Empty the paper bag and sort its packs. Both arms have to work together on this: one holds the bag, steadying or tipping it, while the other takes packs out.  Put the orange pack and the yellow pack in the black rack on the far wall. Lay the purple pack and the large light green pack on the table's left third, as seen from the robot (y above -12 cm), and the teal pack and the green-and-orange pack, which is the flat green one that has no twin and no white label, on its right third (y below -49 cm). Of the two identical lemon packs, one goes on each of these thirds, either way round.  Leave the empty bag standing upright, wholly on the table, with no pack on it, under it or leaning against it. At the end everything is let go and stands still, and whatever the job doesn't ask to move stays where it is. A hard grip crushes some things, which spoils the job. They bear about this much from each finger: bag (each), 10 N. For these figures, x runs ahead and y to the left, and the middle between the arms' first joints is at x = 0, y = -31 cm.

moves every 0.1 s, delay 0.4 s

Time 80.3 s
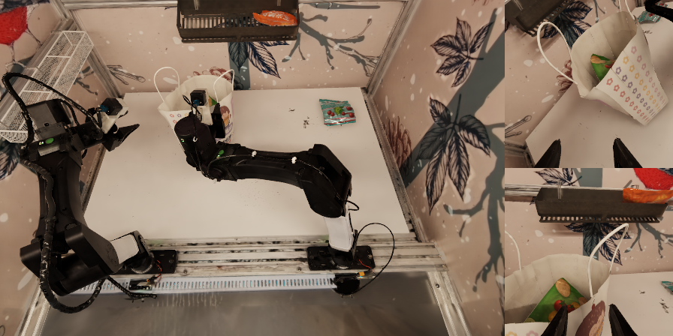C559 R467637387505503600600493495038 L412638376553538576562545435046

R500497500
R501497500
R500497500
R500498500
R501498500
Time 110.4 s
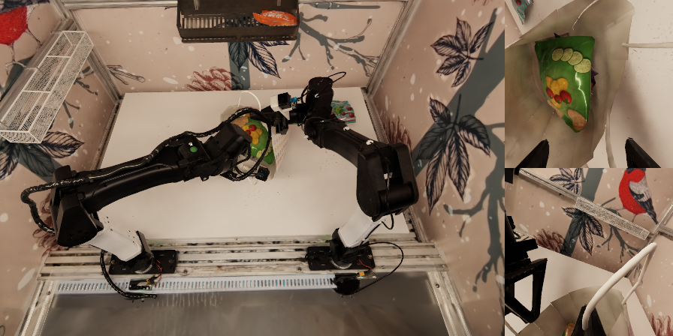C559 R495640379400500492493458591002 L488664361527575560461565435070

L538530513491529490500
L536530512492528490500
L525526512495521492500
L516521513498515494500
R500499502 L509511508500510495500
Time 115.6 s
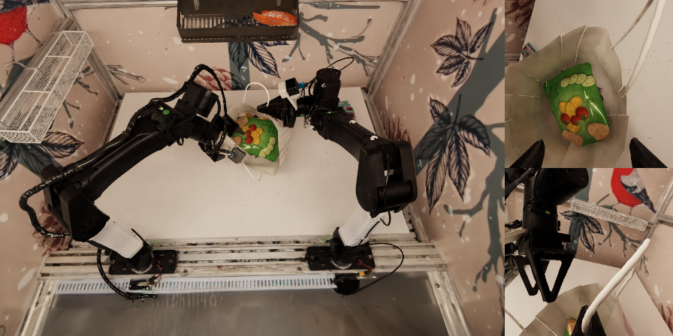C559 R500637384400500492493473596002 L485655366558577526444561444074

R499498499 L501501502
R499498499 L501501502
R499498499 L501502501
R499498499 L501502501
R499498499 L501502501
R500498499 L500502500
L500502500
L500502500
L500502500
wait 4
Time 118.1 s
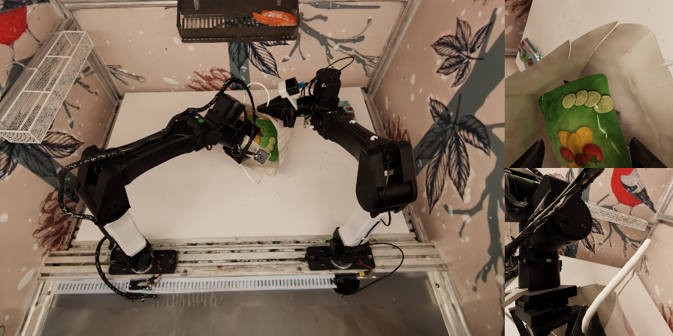C559 R500637384400500492493474596002 L500670375558576531450563440074

L502516510501497500500
L502512507
L500509505
L498506503
L498505503
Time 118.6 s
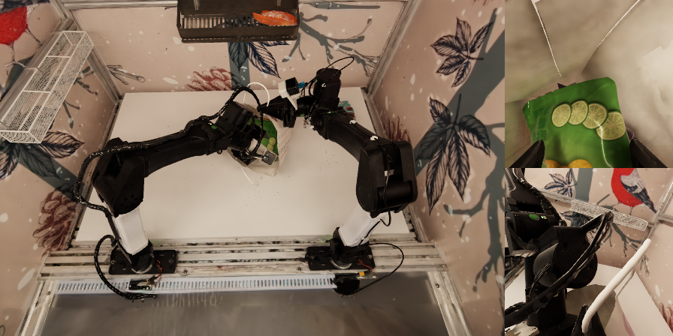C559 R500637384400500492492474596002 L505680380558574534453565440074

L497504502
L497505502
L497505502
L497505501
L497505501
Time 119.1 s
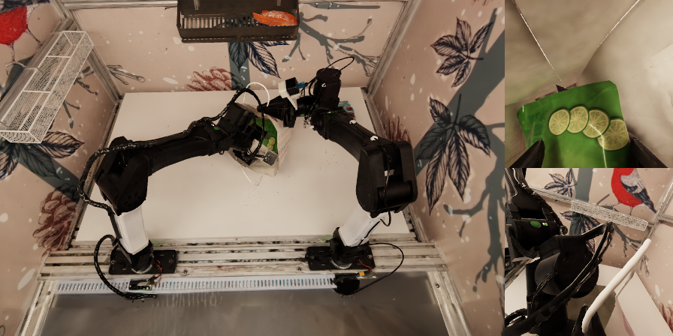C559 R500637384400500492492474596002 L506681381558574534453565440074

L497504501
L498502501
hold
hold
hold
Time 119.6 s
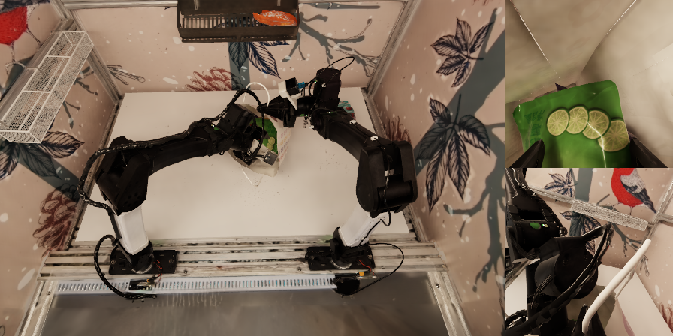C559 R500637384400500492492474596002 L505682381557574535454565440074

L502499502501500498500
L504497503502501496500
L504491505506499493500
L504485506509498491500
L503478506513496491500
L502468507516495490500
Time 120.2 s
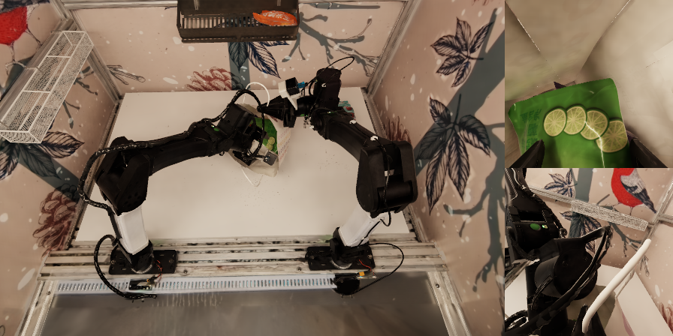C559 R500637384400500492492473596002 L505682382557574536454565440074

L501461508518493490500
L499456510519491490500
L500454510518491490500
L501453510517492489500
L502454510516494490500
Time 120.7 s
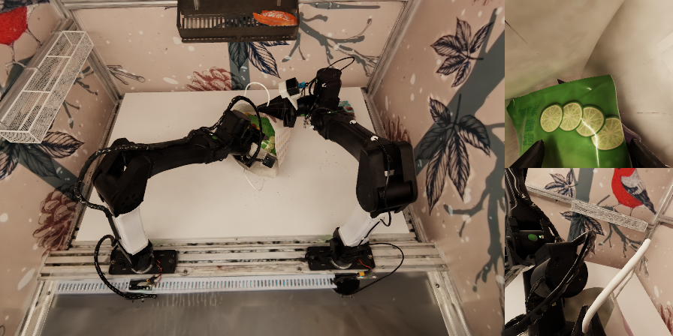C559 R501637384400500492492472596002 L505684383560567544460572444074

L503456509514495490500
L504460507512497491500
L504466503509498493500
L504471500507500494500
L504473499505500495500
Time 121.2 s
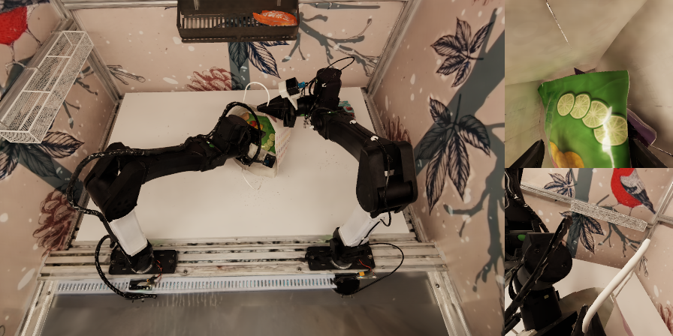C559 R501637384400500492493473596002 L503680385558558557467581451074

L504474498505501495500
L504474498505501495500
L504476498504501495500
L504484499503501496500
L503494500
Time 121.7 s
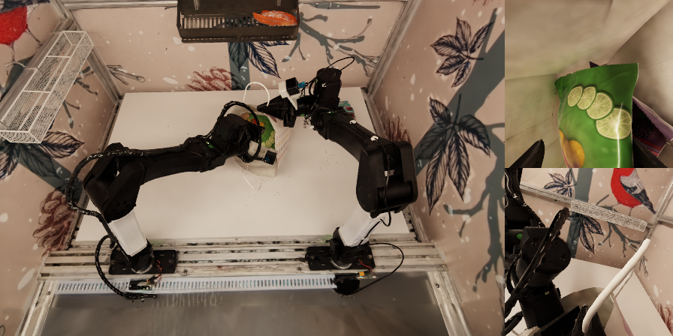C559 R501637384400500492493473596002 L503677387557554562470584454074

L502500500
hold
hold
hold
hold
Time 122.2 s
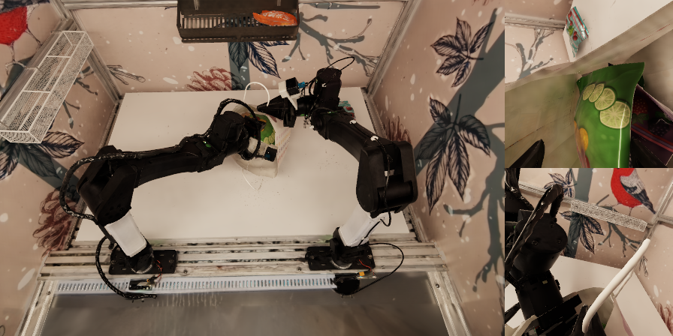C559 R501637384400500492493473596002 L504670386560548564474587458074

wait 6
L500505499500501500495
L500508499500501500495
L500509498500502500494
L499514497499502500494
L498517497499502501494
L498517497499502501494
L497517498499502501494
L498516498499502501494
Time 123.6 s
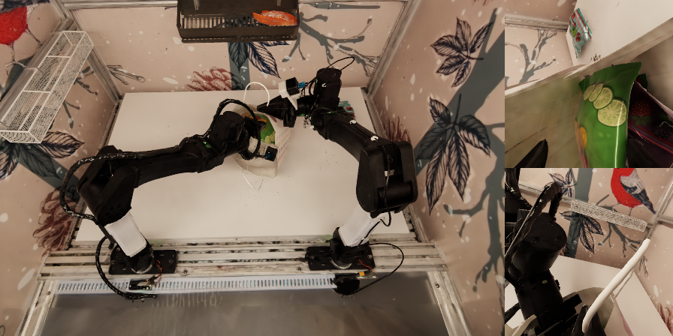C559 R501637384400500492493473596002 L505670386561546564476588460067

L498515498499502502494
L498514499499502502494
L497513499499501502494
L497513499499501502494
L497513499499501503494
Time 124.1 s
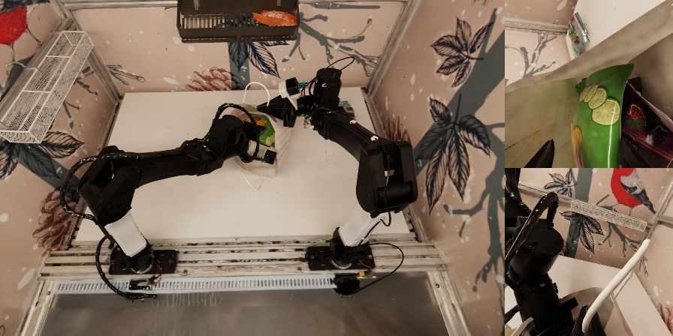C559 R501637384400500492493473596002 L505672385563545563476589460056

L497513500499501503494
L498511500499501503494
L498508500499501502494
L498504500500500501494
L498501500500500501494
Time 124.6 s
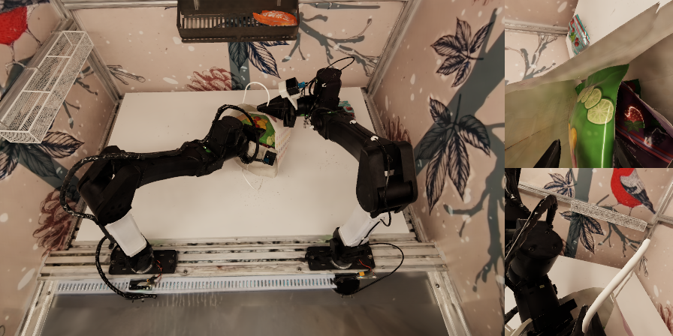C559 R501637384400500492493473596002 L505673385564545562476589460045

L498500501500499500494
L499499501500499500494
L499499501500499500494
L499499501500499500494
L499499501500499500494
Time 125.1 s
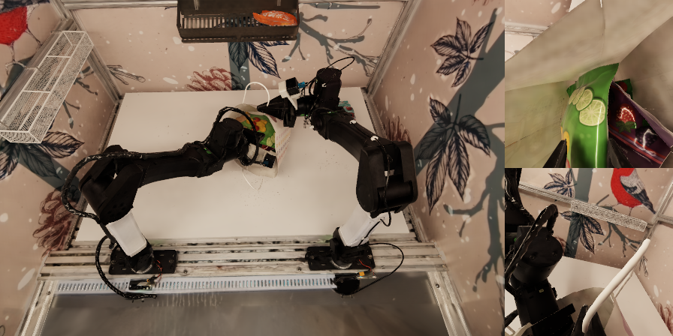C559 R501637384400500492493473596002 L505675384564547561474588460034

L499499501500499500494
L499499501500500500494
L499499501500500500494
L499499501500500500494
L500499500500500500494
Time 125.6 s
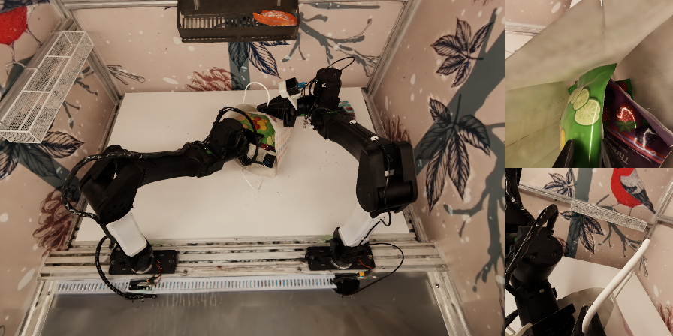C559 R501637384400500492493473596002 L505675384564547561474588460023

L501499499500500500494
L501498499500500500495
L501498500501500499495
L502497500
L502497500
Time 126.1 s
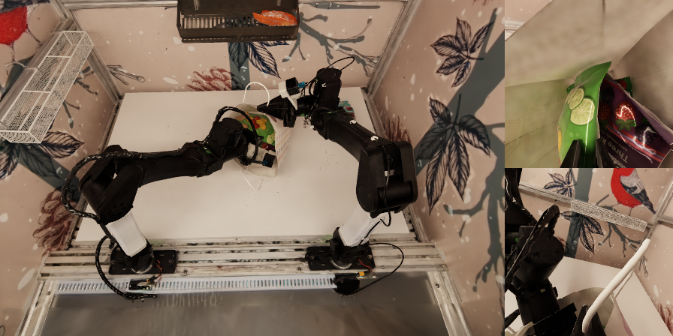C559 R501637384400500492493473596002 L504676385563547561474588460014

L502497500
L501497500
L501497501
L500497501
L501497501
L501497501
L499491493
L498486486
L495476474
L494467464501500499500
L493461457501501498500
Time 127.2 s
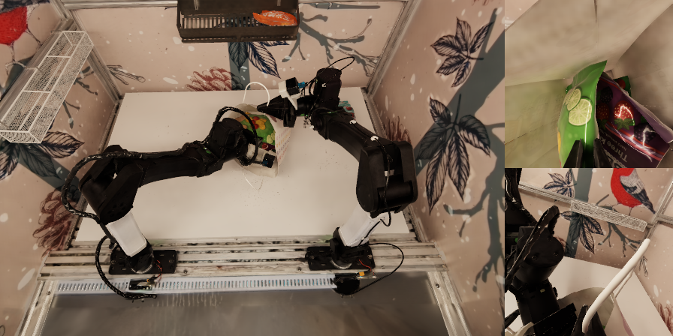C559 R501637384400500492493473596002 L504676385563548562473588460011

L494460454501501498500
L495463454502502498500
L496465454
L497465452502503499500
L498464451503503499500
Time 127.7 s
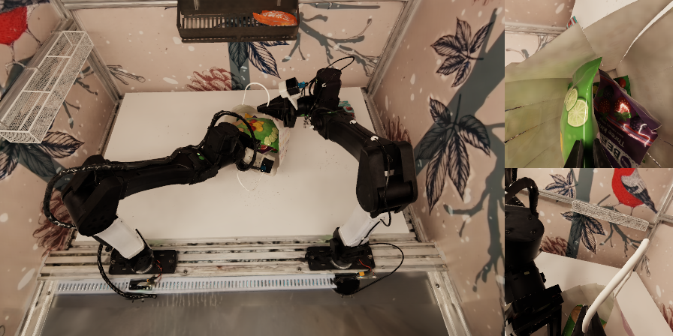C559 R501637384400500492492474596002 L502668376562546564474589462010

L498463451505503499500
L497462451506503499500
R499500498 L484466459506502499500
R499500498 L470468467506500499500
L449480487504496500500
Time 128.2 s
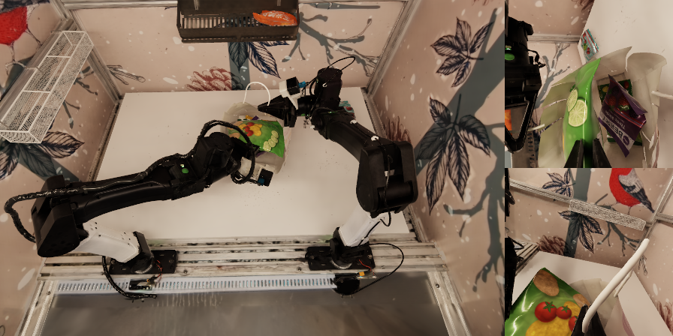C559 R501637385400500493494473596002 L500652357564539566476592469010

L434495502502493503500
L427511511499491507500
L428519513497492509500
L433521509496495509500
L435522506496498509500
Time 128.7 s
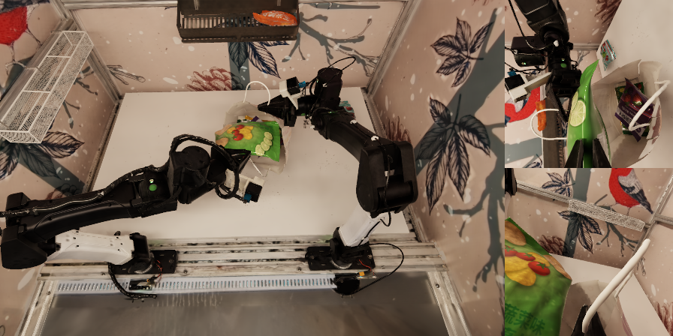C559 R501637385400500494494472596002 L492637345568527568484596477010

L438524507495499509500
L442526507494501509500
L450530514493502508500
L459536519492504507500
R499504494500500500500 L470540526492505505500
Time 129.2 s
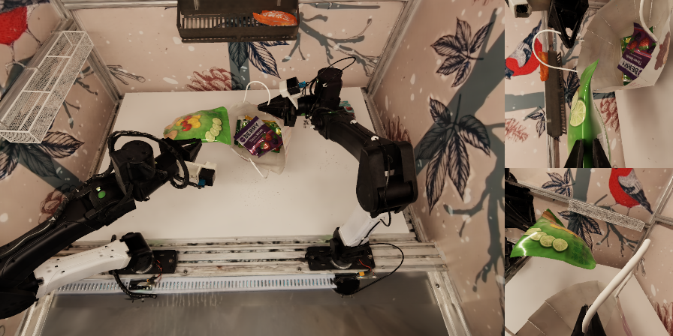C559 R501637385400500494494472596002 L460636353554524581491597477010

R499507488501500500500 L477539532494506504500
R499512479502501500500 L480534539496504502500
R499516474503502500500 L479528543499503502500
R500518474504503500500 L476522546502500502500
R500519477504505500500 L474520547504499502500
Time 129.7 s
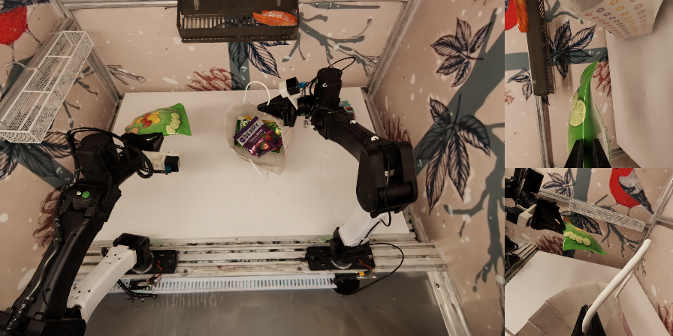C559 R501637383400499493493471596002 L432646367538532587490595469010

R501520481504506500500 L472521548503497502500
R502520484503507499500 L470517549504496502500
R502520487503508499500 L470517549504496502500
R502521490503509500500 L470512551505495503500
R503523491503509500500 L473508550507496503500
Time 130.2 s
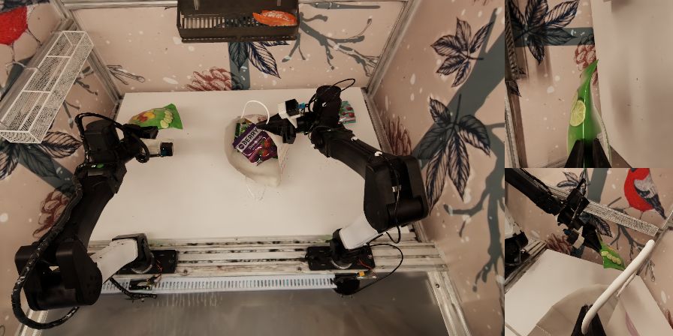C559 R500642370401499490490466594002 L421659385533538587491593463010

R503523492504509500500 L475509549507495503500
R503520496503509500500 L477515545506495503500
R503518499503510500500 L478519542504495503500
R503513504502510500500 L481521538504495502500
R504511506502510500500 L483522536504495502500
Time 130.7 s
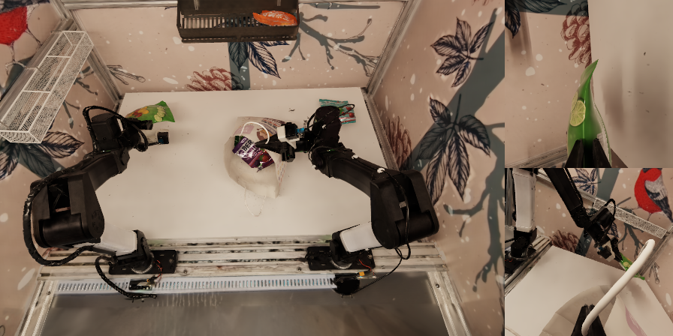C559 R499649359401500490491461592002 L409673403525539589494592461010

R504507510501509499500 L485523533503496501500
R504505511500509499500 L487524533503496501500
R503503512500508500500 L487525532503496500500
R503504512499508500500 L488526532502496500500
R504504512499508500500 L490524528502497500500
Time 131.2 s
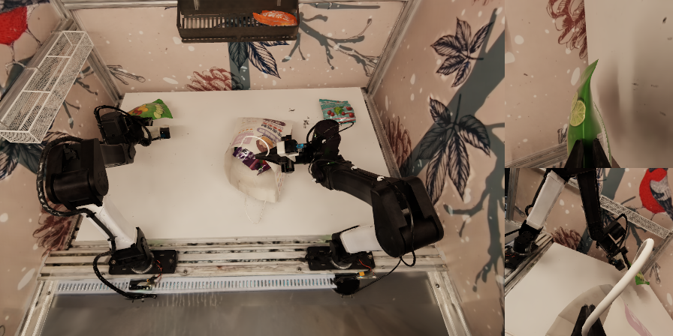C559 R499654354400500491492457590002 L402686418518538591494592462010

R504504512499508500500 L491520525501497500500
R503503511499507500500 L494514519
R503502510499506499500 L495510516
R503502508499504499500 L498508510
R502502506499503499500 L499507506
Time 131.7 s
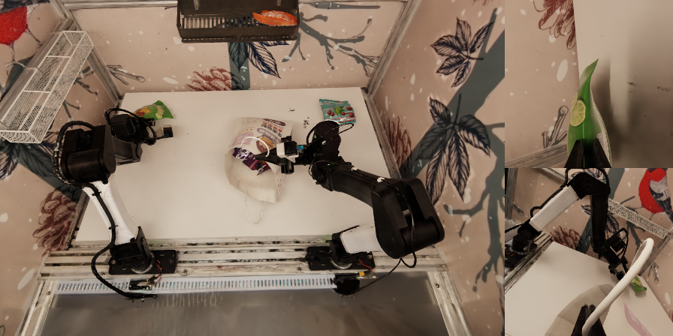C559 R499654354400500493494456590002 L397699429513537592495593463010

R501502503 L500507503
L500507503
L500507503
L500507503
L500507502
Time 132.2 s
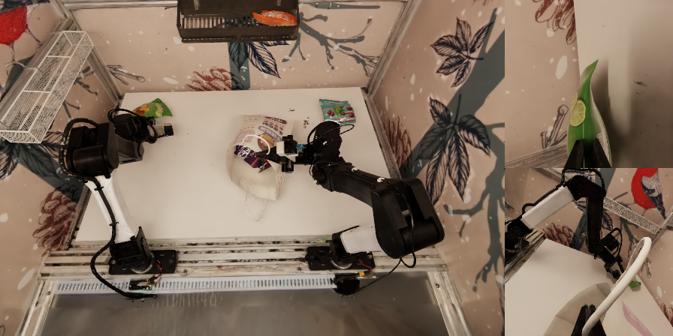C559 R500655357400500498498456590002 L396700433512534593495594466010

L501507500
R500498499 L501506498
R500497499 L501506498
R500497499 L501506498
R500497499 L501506498
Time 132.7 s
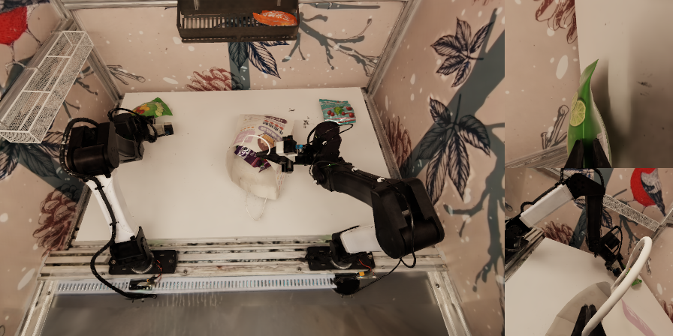C559 R500656357400501499499458591002 L396700434512534593495594466010

R500497499 L501506497
R500497499 L501506497
R500497499 L501505498
R500497499 L501504498
R500497499 L501503498
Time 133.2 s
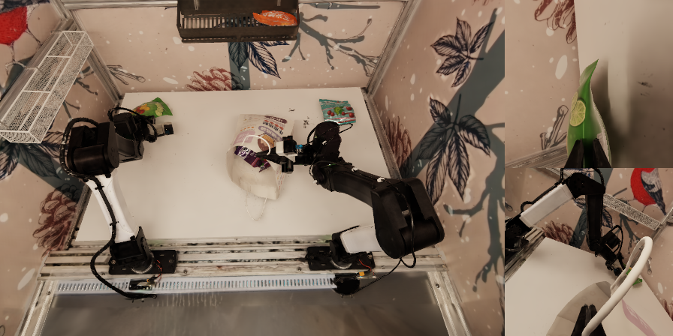C559 R500656357400501499499458591002 L396701434512535593495594466010

R500497499 L501503498
R499497499 L501502499
R499497498 L501502499
R499498498 L501502499
R499498498 L501502499
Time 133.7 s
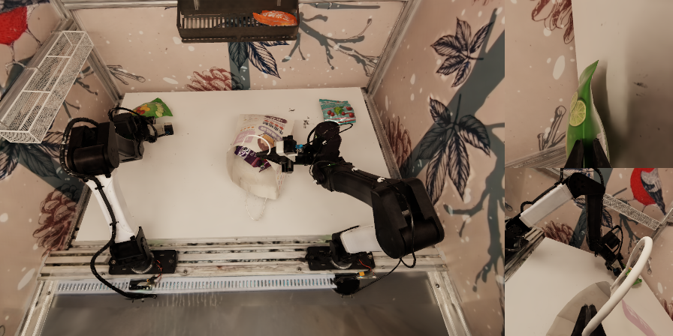C559 R500656357400501499499458591002 L396701434512536593495593464010

R499498498
R499498499
R499498499
R499498499501499501540 L501501499500500500540
R499498499501499501540 L501501499500500500540
R500499499500499501531 L500499500501499500523
R500500499499499500510 L499495501
R500502499499499500505 L499493502
R500502499 L499493502
R500503499 L498493502503499501500
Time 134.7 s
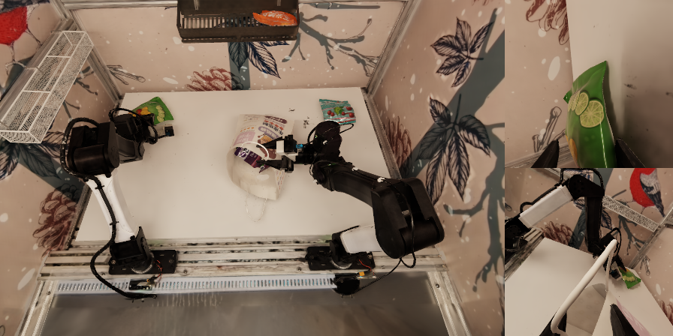C559 R500655357400501499499457590043 L396703433512538592496593462049

R500503499 L498493502503499501500
R500503499 L498494502
R500503499 L499496501
R508502500499502500500 L497496492
R516502500499505500500 L496496483
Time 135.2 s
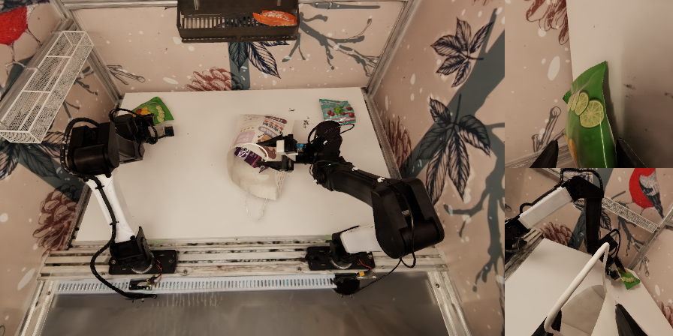C559 R500654357400500499499456590050 L396703433512537592496593463050

R529501499499508500500 L496494470
R537500496499510500500 L494483465
R541499494499510500500 L501459466505509502500
R541502494497509499500 L510444470506518502500
R543512502499510498500 L528440477505527499500
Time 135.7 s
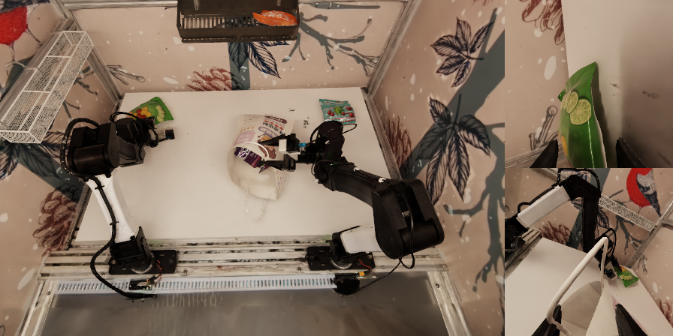C559 R503654358400500502502457590050 L396706429512539591497592461050

R544521509502510496500 L543450478501532496500
R542536522508510493500 L561478479495534489500
R538545531514509490500 L570496480491534485500
R535549539518508488500 L576501483491533481500
R535544542524509487500 L579498484491533479500
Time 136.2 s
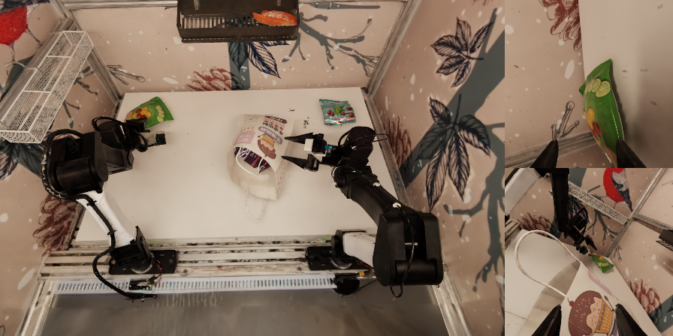C559 R521652361402499520518452586050 L397690417522533592492594468050

R535540543528509486500 L576498486491531478500
R536539544530510485500 L572499486490530478500
R531537546530509485500 L571498486491530478500
R525536546530507485500 L571495486492529478500
R509536538524503488500 L569494488493530479500
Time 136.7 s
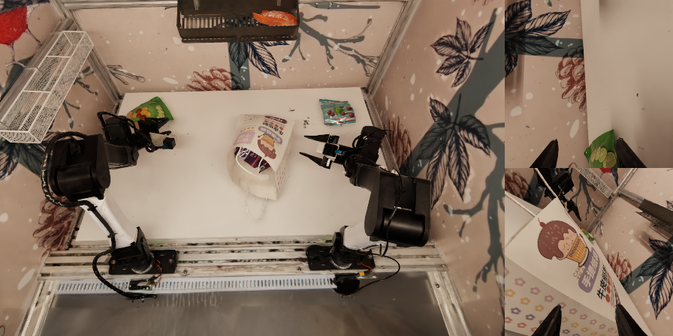C559 R537669375407506535524439575050 L421687411559531574496593464050

R497535531519499491500 L568495489494530480500
R490529523513497494500 L559502496495530484500
R485524518510495496500 L551511501496529489500
R488518512507496497500 L538514505497525494500
R490514508505498498500 L529516504497522497500
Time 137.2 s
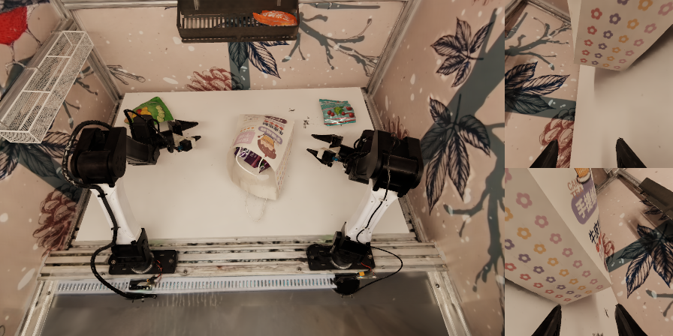C559 R546688392411508544521420556050 L448689407587518546506589454050

R494509504503499499500 L520514500497517498500
R496506501 L515516498496514499500
R498503501 L509514495495510500500
R498503500 L506510495495507500500
R498504500 L503507495495505500500
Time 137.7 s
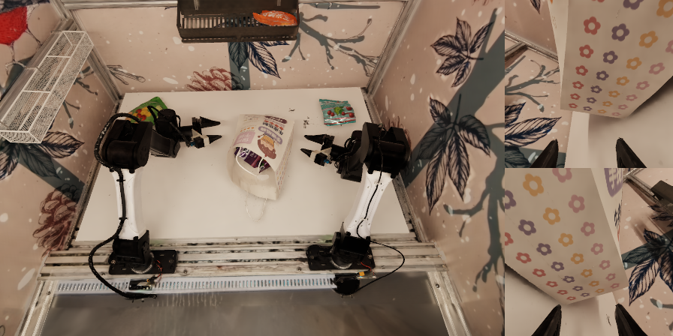C559 R542697398409507540515414549050 L465693411598508518502588453050

R498504499 L502506496496504500500
R498504499 L503506496496504500500
R498504499 L503506497496503501500
R499503499 L502506497496503501500
R500503499 L501505497496502501500
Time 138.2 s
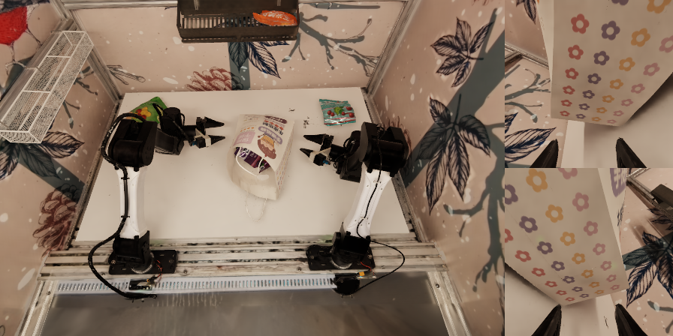C559 R542697398408506540514413546050 L468696411599507511499588452050

L500503498
L500502499
hold
hold
hold
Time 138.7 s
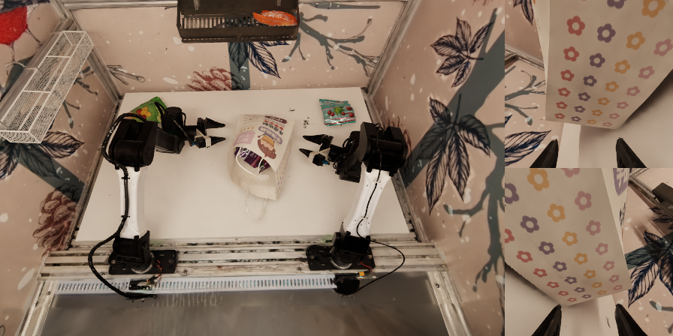C559 R541698398409507540514413547050 L468697410599508508497586450050

R497502500497499500500 L504499500499501500500
R494502501495497501500 L508499498497502500500
R491501503495496501500 L511498497495503500500
R491499505496495501500 L513500496493503500500
R490498506496494501500 L512500496492503501500
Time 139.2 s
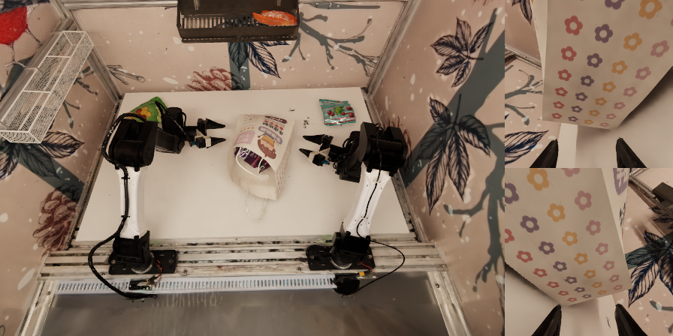C559 R541698398409507540514413548050 L468697410599508507497586448050

R489498505495493501500 L511501497491503501500
R485499505495493501500 L514501496491503501500
R482499504495492501500 L517500495492503501500
R481498502497494501500 L519502495493502501500
R482498502499496501500 L518502496494501501500
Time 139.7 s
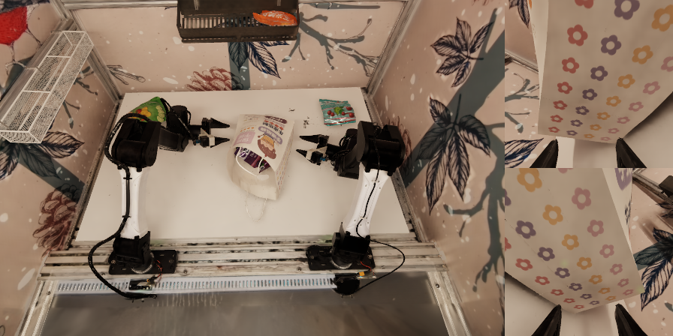C559 R538699399407509536514418556050 L473696409600509503494583445050

R484498502 L515502498495499501500
R482498503 L516502498497499501500
R482498502502497500500 L516502498
R483497501502497500500 L515501497
R483497500502496500500 L516501496
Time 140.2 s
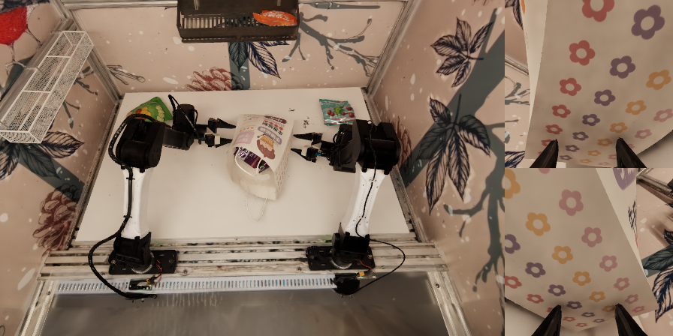C559 R534700401405510530512422561050 L478696408600509498491580440050

R483497499502496500500 L516501496
R483497499502496500500 L516501496
R483497499502496500500 L516501496
R483497498503495500500 L516501496
R483497498503495500500 L516501495
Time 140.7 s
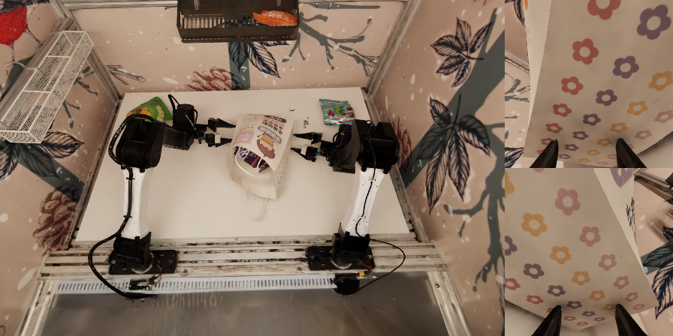C559 R534700402406510532513423562050 L478696408600510500492578438050

R483497498503495499500 L516501495
R481492497506495499500 L513497494503501500500
R478488497509494499500 L511492493506500499500
R477483496512494498500 L509487491509500499500
R475478495514493498500 L507483489511500498500
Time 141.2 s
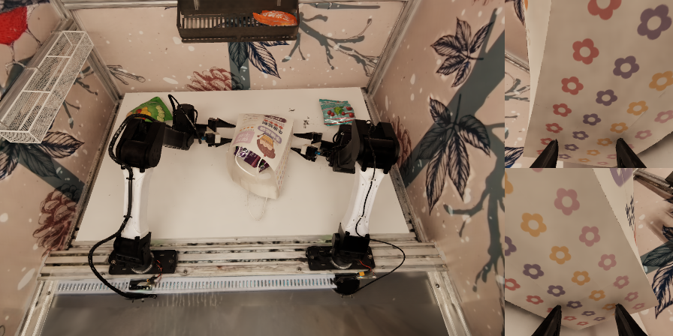C559 R534700402406510532514423562050 L478696409600510500492578438050

R475474493516492498500 L506478488512500498500
R474470492518492498500 L506473488514500498500
R473464490521491498500 L506469489515500498500
R473459490523490498500 L506464489517501497500
R474454491526490498500 L506459489520501497500
R474451491527490498500 L506454488522501496500
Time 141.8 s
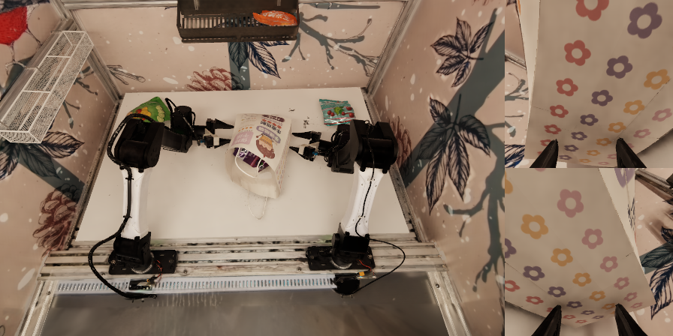C559 R532700403407510534513420559050 L476696408600509503494582442050

R474451490527490498500 L505451487524502496500
R474452490527490498500 L504449486525502496500
R473450489529490498500 L503449486526502496500
R472449488530490497500 L502449485527501496500
R472448487530490497500 L502450484527501496500
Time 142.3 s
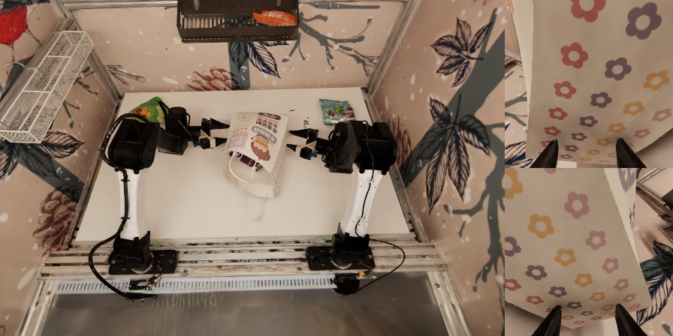C559 R529695402406508534510413548050 L473693406599508507496587451050

R472449486530490497500 L502451483527501496500
R472450484531490497500 L501450481527501496500
R471450482531490498500 L499449479528501496500
R470450480532490498500 L498449476529501497500
R469450478532490498500 L497449474530501497500
